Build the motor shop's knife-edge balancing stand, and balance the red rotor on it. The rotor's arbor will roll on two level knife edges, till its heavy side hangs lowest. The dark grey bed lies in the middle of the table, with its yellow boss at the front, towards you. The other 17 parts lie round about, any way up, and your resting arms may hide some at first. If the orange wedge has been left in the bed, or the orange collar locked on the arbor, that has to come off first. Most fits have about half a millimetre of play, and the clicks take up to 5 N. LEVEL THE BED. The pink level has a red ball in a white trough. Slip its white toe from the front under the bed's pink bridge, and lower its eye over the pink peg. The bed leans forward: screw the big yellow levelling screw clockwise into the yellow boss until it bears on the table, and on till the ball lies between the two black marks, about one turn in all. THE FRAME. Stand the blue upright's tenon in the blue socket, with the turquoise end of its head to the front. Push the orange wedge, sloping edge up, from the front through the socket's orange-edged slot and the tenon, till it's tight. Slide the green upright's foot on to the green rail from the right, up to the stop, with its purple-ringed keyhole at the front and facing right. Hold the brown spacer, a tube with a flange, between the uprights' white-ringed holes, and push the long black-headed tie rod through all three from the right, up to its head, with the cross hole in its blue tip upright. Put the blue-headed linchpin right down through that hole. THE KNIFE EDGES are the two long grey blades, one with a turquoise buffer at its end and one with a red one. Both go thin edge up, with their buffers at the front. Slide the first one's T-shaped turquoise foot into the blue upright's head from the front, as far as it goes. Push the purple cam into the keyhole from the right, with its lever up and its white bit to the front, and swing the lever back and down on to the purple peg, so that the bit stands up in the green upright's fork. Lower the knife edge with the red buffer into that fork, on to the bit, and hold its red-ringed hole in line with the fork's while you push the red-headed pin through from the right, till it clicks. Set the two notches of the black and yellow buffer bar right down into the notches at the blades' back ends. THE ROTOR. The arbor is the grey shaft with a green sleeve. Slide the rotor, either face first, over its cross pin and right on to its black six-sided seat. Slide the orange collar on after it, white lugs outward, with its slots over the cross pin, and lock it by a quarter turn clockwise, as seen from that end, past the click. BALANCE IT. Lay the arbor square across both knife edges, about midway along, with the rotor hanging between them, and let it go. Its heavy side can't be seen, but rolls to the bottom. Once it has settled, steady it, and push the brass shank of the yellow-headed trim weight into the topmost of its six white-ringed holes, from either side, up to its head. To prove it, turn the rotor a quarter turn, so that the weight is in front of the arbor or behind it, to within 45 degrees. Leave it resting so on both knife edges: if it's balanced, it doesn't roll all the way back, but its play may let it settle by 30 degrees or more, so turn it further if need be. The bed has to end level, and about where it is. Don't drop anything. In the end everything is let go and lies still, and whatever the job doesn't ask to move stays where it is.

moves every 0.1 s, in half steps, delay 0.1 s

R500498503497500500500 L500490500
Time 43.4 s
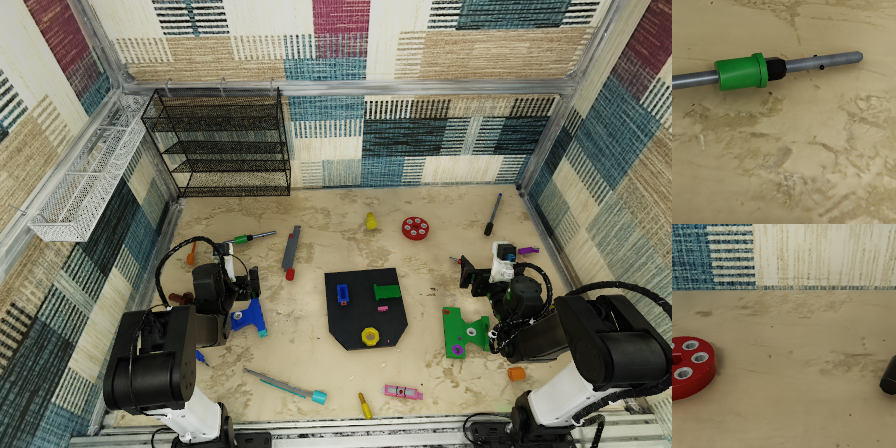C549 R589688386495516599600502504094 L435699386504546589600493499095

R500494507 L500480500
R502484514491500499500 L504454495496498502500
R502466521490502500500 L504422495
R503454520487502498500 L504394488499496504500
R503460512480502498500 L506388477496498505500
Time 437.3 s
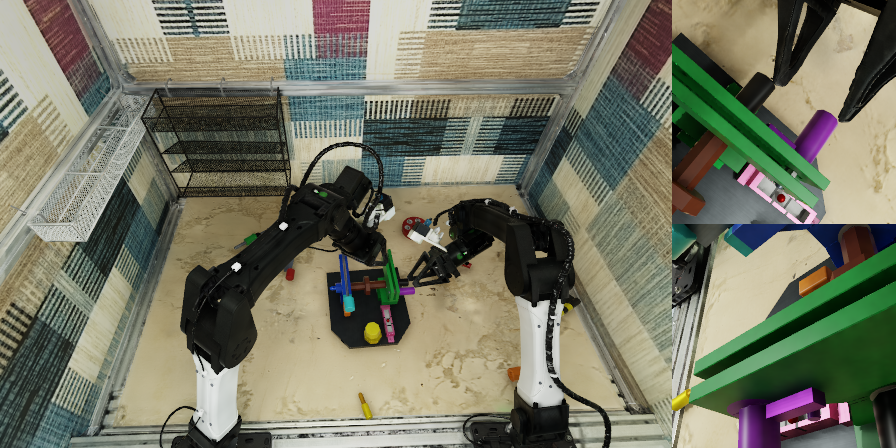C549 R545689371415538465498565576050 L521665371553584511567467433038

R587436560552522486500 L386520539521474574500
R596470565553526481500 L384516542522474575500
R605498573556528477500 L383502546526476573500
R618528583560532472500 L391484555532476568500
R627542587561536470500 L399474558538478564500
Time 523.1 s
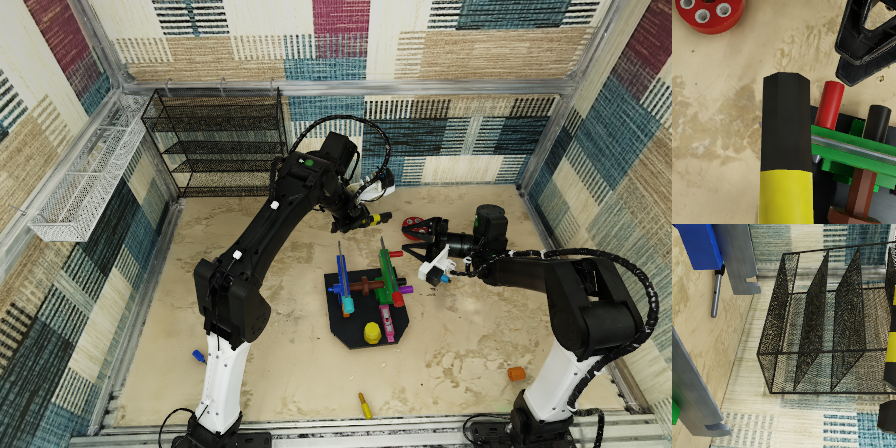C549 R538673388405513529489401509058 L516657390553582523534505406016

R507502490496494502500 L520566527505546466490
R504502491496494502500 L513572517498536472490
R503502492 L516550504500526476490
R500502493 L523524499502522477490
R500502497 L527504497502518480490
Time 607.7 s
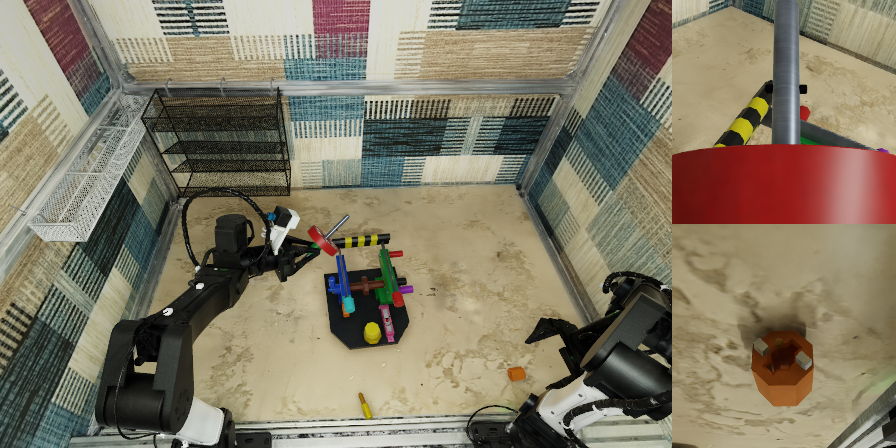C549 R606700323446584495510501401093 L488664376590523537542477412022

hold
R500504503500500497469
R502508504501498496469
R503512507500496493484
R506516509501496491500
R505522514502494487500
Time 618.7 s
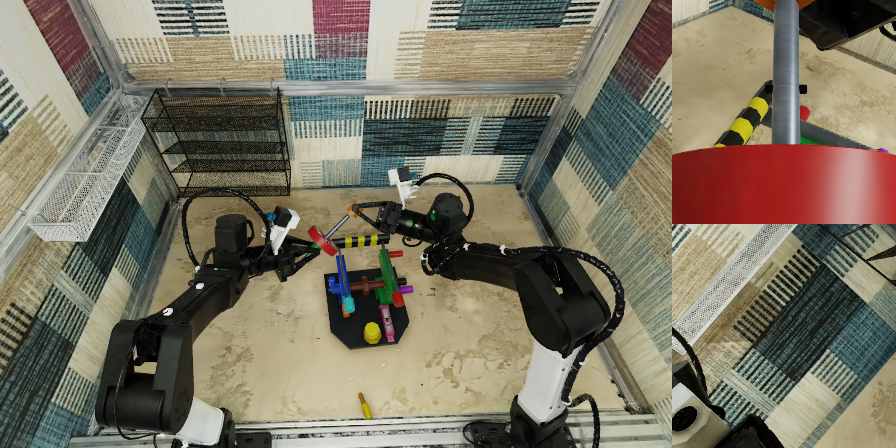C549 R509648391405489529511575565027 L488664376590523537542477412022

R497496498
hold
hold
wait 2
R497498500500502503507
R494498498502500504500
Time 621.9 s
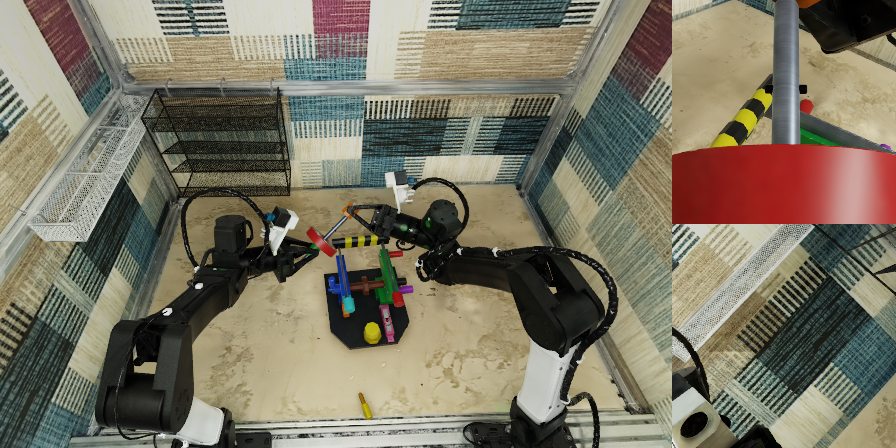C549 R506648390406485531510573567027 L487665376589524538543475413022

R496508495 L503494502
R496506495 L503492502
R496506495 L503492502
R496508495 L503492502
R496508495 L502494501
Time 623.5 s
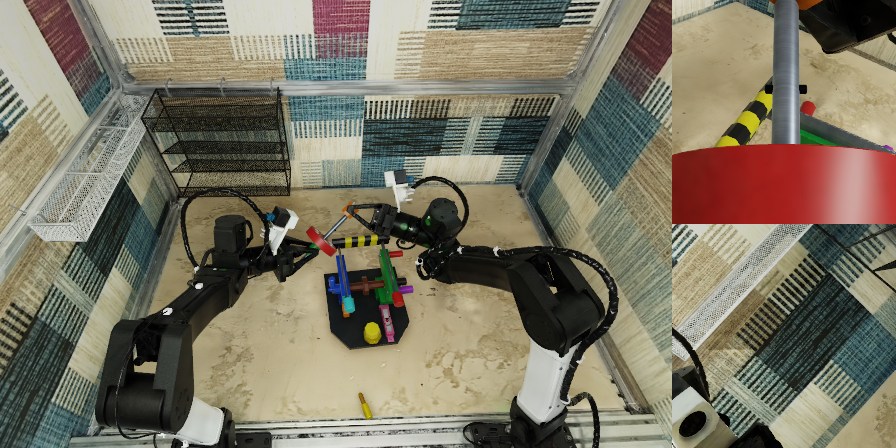C549 R506648390406486530510574567027 L487665377589523538544476413022

R507502500 L503496500
R507502500
R507502500
R507502500
R507502500
R507502500
R507502500
R507502500
R507502500
R507502500
R507502500
R507502500
R507502500
R509504501
R512506504
R510508503
R509510501
R506510502
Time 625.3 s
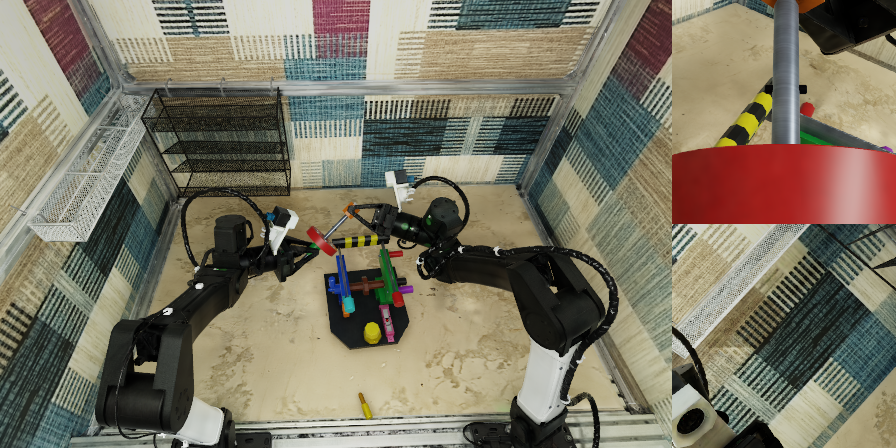C549 R506648391406486530510574567027 L487665377589523538543476413022

R506510502
R509504501
R522490518504510505500 L493508500
R522490518504510505500 L493508500
R521490515504510505500 L493508500
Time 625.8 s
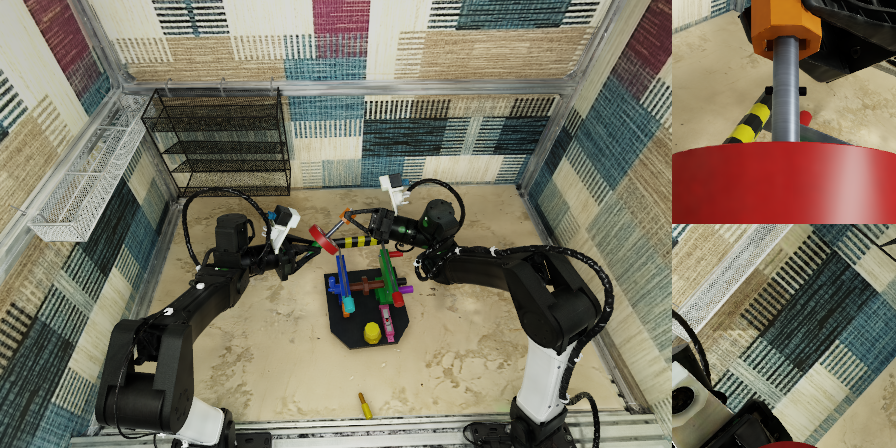C549 R504651388404488525508575566027 L488664377590522538542478412022

R520492517502510504500 L493508500
R517492517502508504500 L493508500
R514492515502508501500 L493508500
R514492515502508501500 L496508499
R512492514502508501500 L496508499
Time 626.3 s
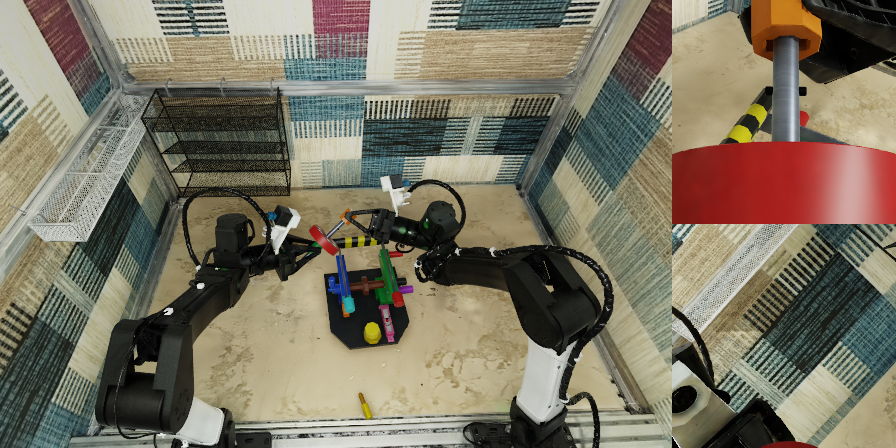C549 R505650388404487525507575566027 L488664376590522537542479412022

R511492513502506501500 L496508499
R511492513502506501500 L496508499
R511492513502506501500 L496508499
R510492510 L496506499
R510492510 L496506499
R510492510 L497506500
R510492510 L497506500
R510492510 L497506500
R509492509 L497506500
R509492509 L498506499
R509492509 L497506500
R509492509 L497506500
R509492509 L498506499
R505494506 L498506499
R504496505 L498506499
R499498502 L497506500
R494500498 L498504499
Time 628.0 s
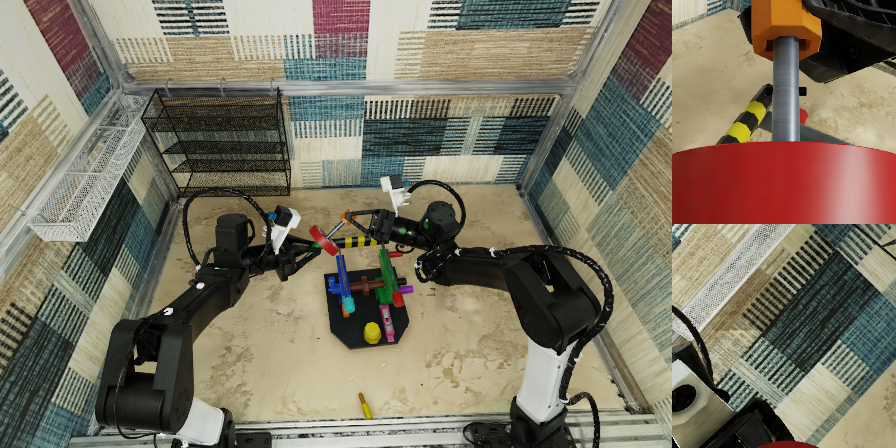C549 R505651388404487525507575566027 L488664376590522537542478412022

R488502496503504502500 L497504500
R483502493503504502500
R480504490503504502500
R475506487
R468510482
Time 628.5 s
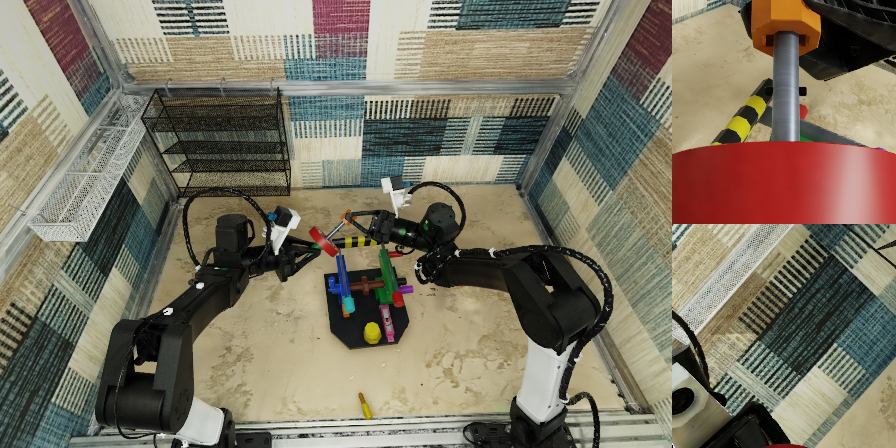C549 R505651389405487528509575566027 L488665376590523537542476412022

R462514475
R463514473
R461518469501494498500 L504498498
R456520466501492498500 L506498499
R456520466501490498500 L506498499
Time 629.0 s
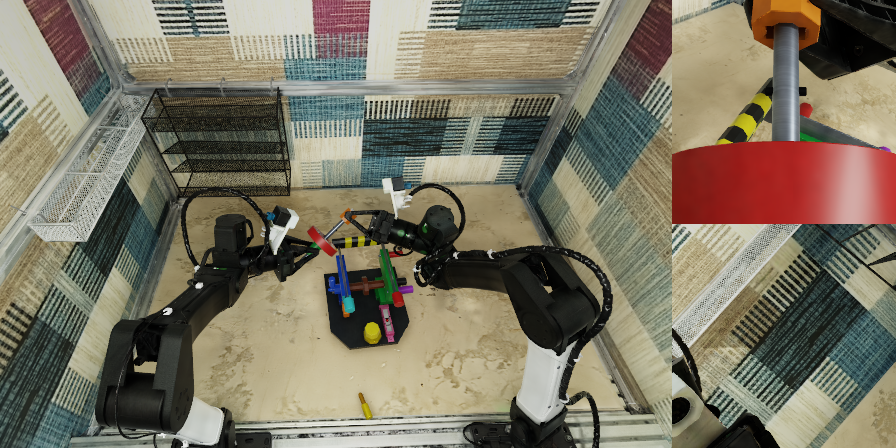C549 R505651389406485532511574566027 L487665376590523538543476413022

R454522464501490498500 L504498498
R454524464500488497500 L504498498
R455524463500488497500 L504498498
R455526463498486496500 L505500496
R455526463498486496500 L502500497
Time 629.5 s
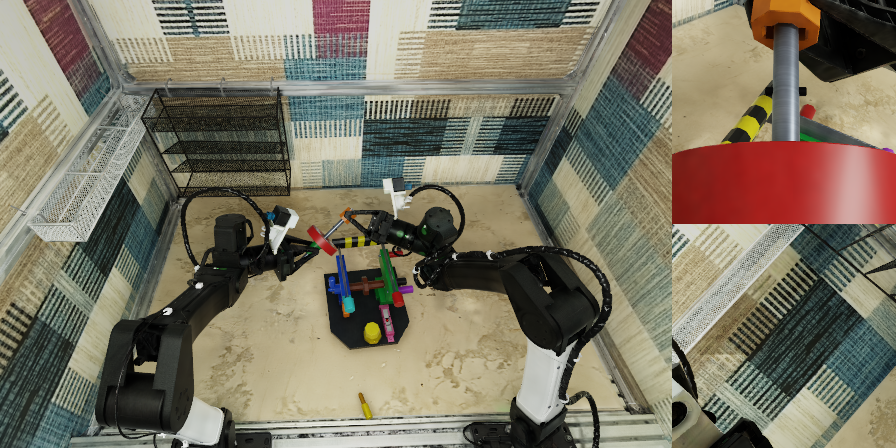C549 R505651390407484534512574567027 L487665377589523538543477413022

R455526463498486496500
R455526463498486496500
R455526463498486496500
R463524469498486496500
R469518468498486496500 L504496498
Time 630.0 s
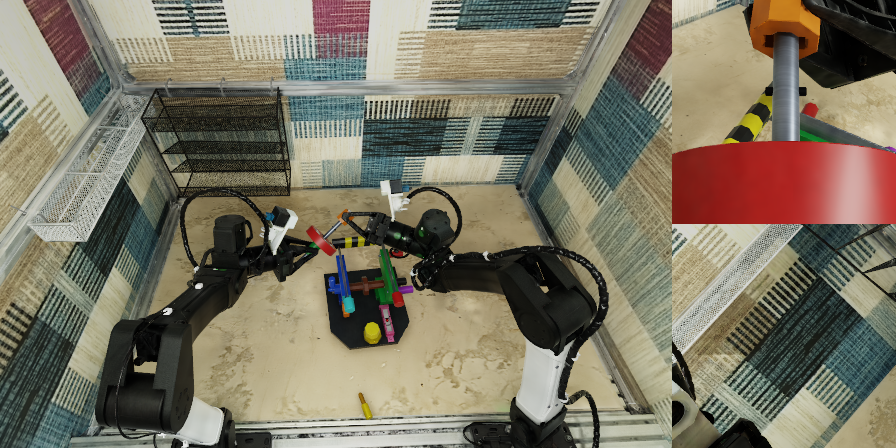C549 R503652389407484534512574566027 L487665377589523539544477413022

R472514470500486497500 L507494497
R474514471498486496500 L507492497
R475514470498486496500 L507492497
R475514470498486496500 L507494497
R475514470498486496500 L507494497
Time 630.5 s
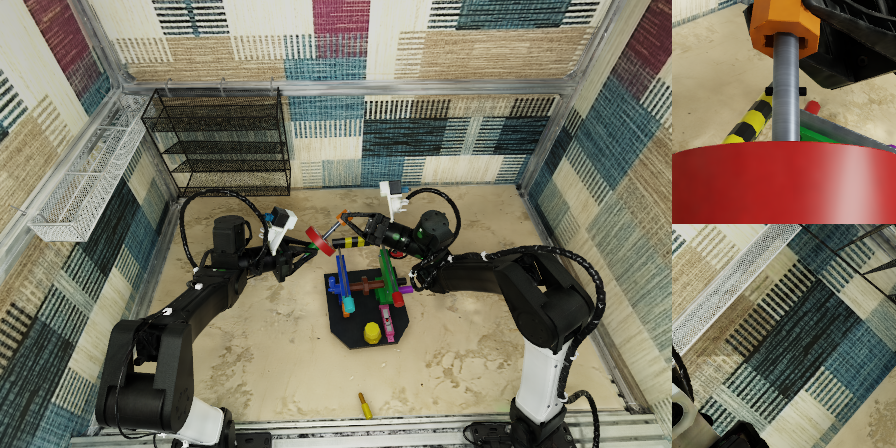C549 R503652389408484535512574566027 L486665377589523539544477413022

R475514470498486496500 L507494497
R475514470498486496500 L507494497
R475514470498486496500 L506494499
R475514470498486496500 L506494499
R475514470498486496500 L506494499
R474514471498486496500 L506494499
R474514471498484496500 L506494499
R474514471496484495500 L506494499
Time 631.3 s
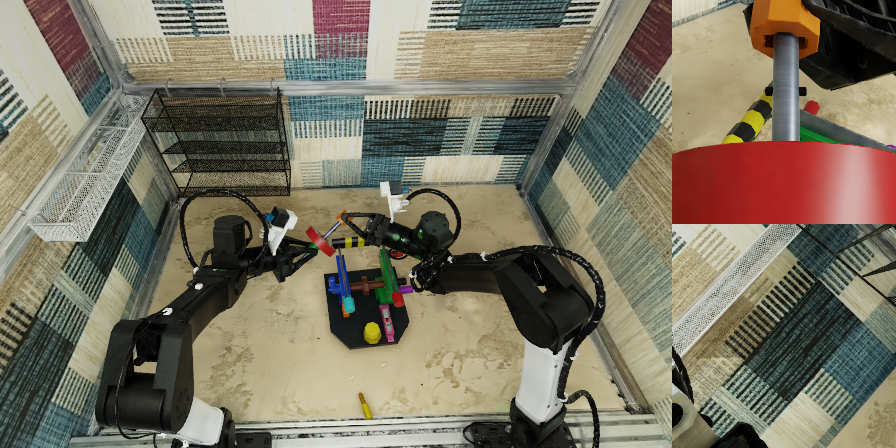C549 R503652389408483535512574567027 L486665377589523539544477413022

R472514470496484495500 L503494500
R472514470496484495500 L503494500
R474514471496484495500 L504494498
R474514471496484495500 L504494498
R472514470496484495500 L503494500
R500500500500500500500 L503494500
L503494500
L504494498
R497502498 L503496500
R497502498 L503496500
R495504496 L503496500
R495504496
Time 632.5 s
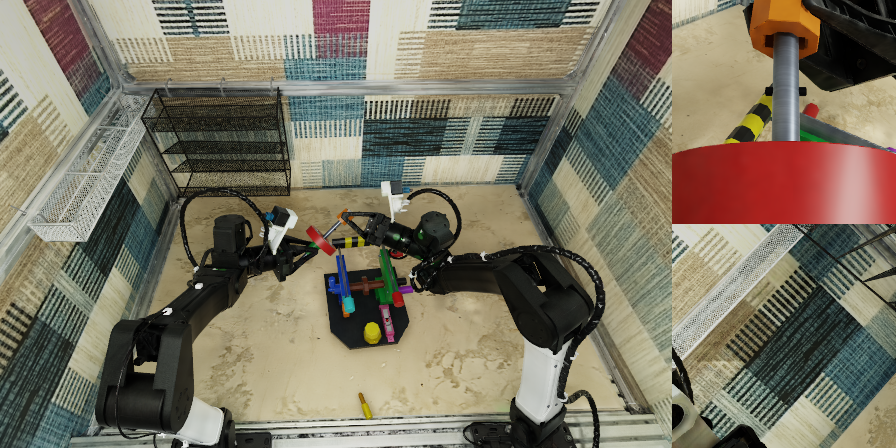C549 R503652389408482536512573567027 L487665377589523539544477413022

R495506496
R495508496
R495508496
R495508496497494498509
R495508496495492496500
R496508495495488496500
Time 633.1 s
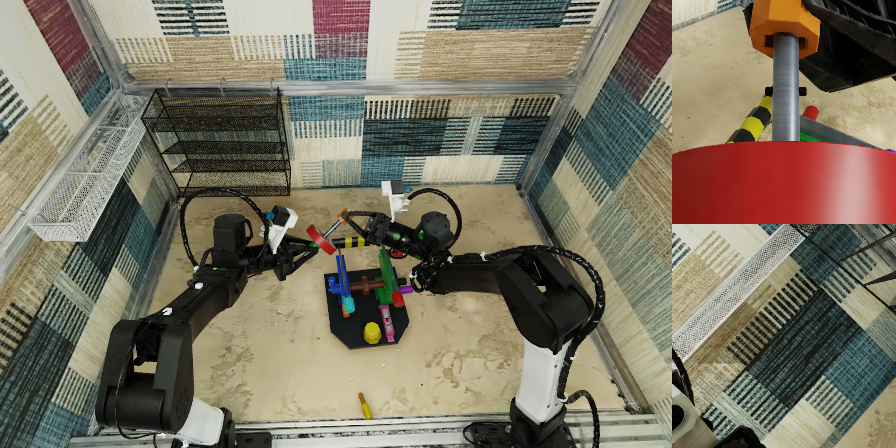C549 R503651389409482536512573568027 L487664377589523539544477413022

R496508495494482495500
R495508494492478497500
R494506495492476497500
R495504496492478497500 L496502499
R502498504492484497500 L493504500
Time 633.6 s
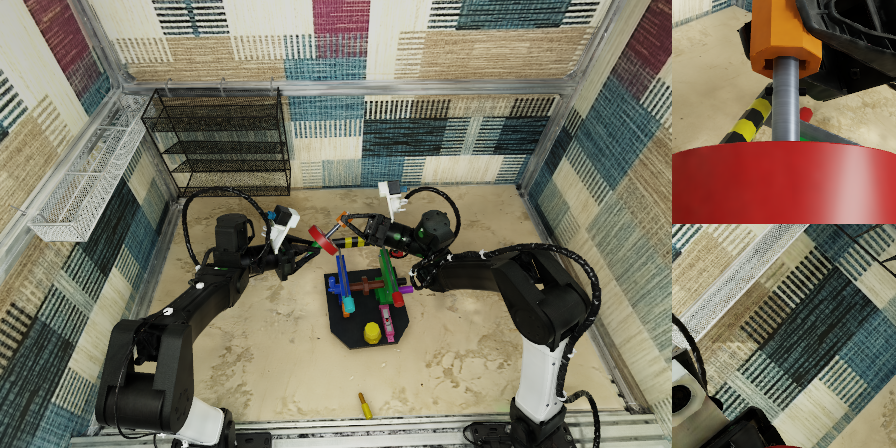C549 R503652388406483528507573568027 L488664377590523538543476413022

R503496507492490497500 L494504501
R504496508494492498500 L494504501
R506496509496496499500 L494504501
R506494509494498501500 L494504501
R504494508 L494504501
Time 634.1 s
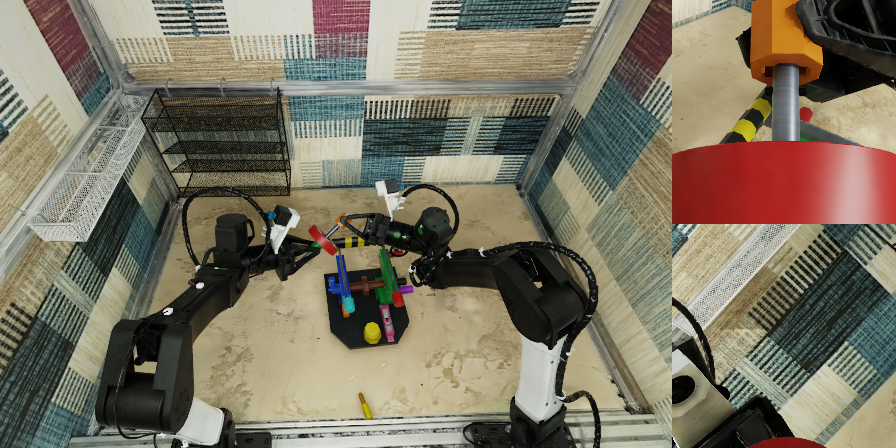C549 R502653387404484523504574567027 L488664377590523538543477413022

R503494507 L496504499
R504494505 L496504499
R504494505 L496504499
R505494504 L498504499
R505496504 L498504499
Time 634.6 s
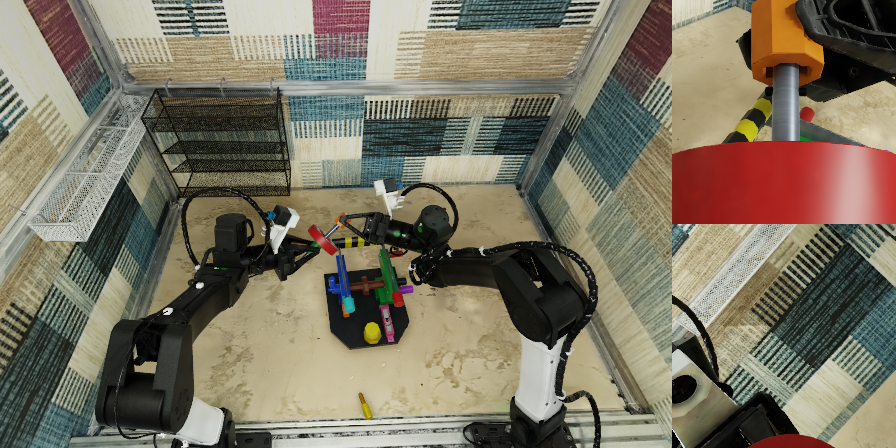C549 R502653387404485522503576565027 L488664377590523538543477413022

R505496504 L497504500
R505496504 L498504499
R505496504 L498504499
R505496504 L498504499
R505496504 L498504499
R503496502 L498504499
R503496502 L498504499
R503496502 L498504499
R503498502 L498504499
R503496502 L498504499
R503498502 L500504497
R503498502 L500504497
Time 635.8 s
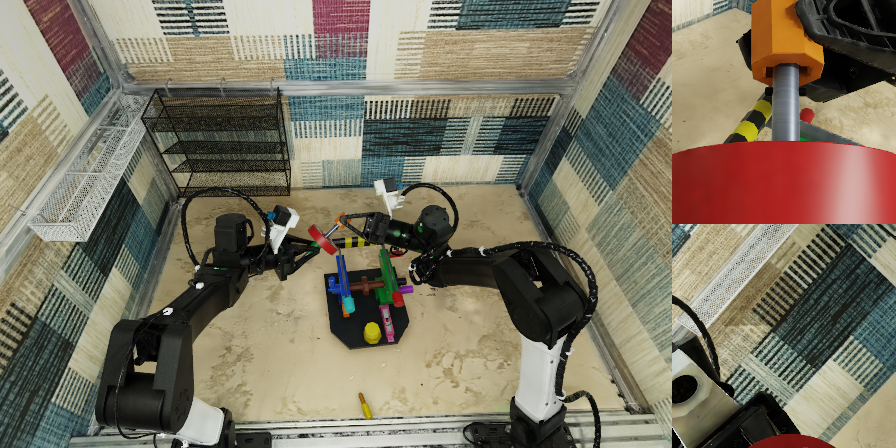C549 R502653387404485522503575566027 L488664377590523538543478412022

R503498502 L500504497
R503498502 L500504497
R502500501 L500504497
R498502499 L501504498
R494504498500500500500 L500504497
R489508495 L501504498
R486510492
R483512490
R479514488
R476516485498498499500
R474516484
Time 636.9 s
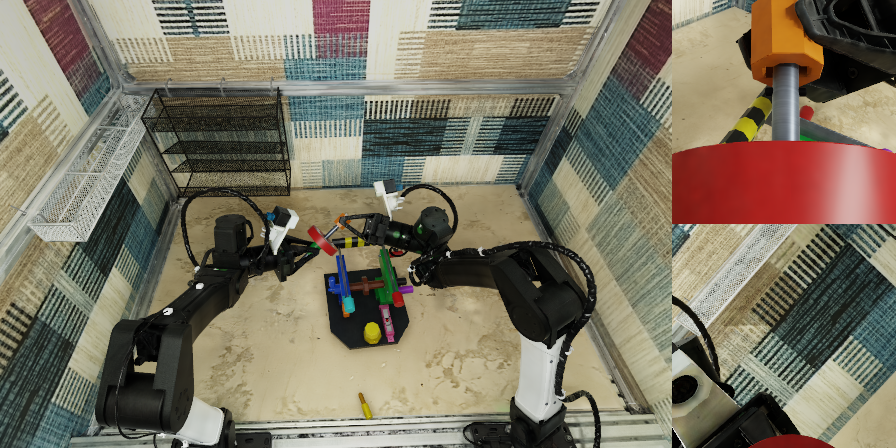C549 R501653387404484522503575566027 L487665377590523538543478413022

R474518484
R478518486
R478518486
R478518486
R478518486
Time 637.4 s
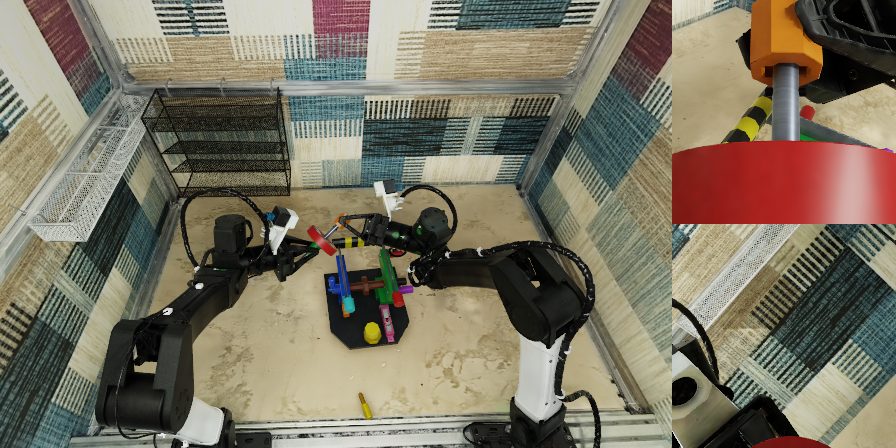C549 R501653387404484523503575566027 L487665377590523538543478413022

R479516485
R481516486
R485512487
R491508491
R498502496
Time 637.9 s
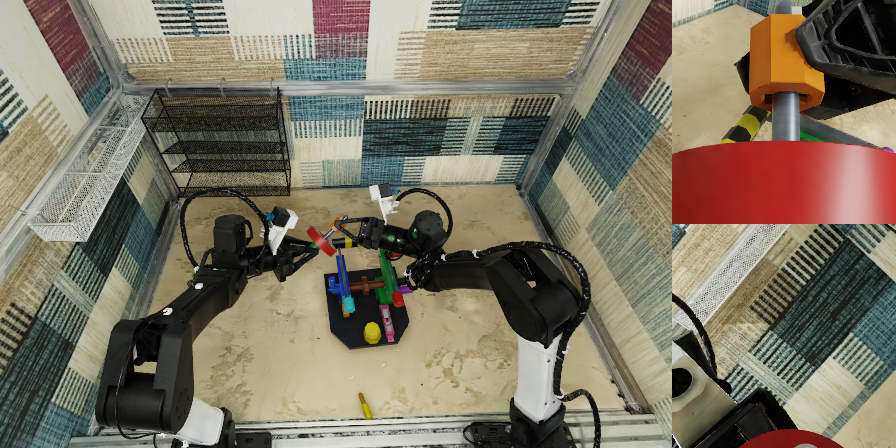C549 R499655386404485522503576565027 L487665377589523538543477413022

hold
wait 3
R497502498
R494504495
R489506492
R484510488
